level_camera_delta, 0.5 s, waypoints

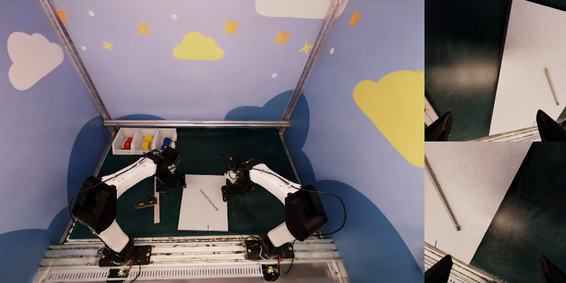R 123 810 375, -20 98 -6, 90 21 39, 95. L -159 804 411, 25 97 1, 96 -25 12, 95. Camera 891, 2 74 67, 100 -3 0

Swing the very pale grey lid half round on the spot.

R505501547497439501501 L495500428501474502501
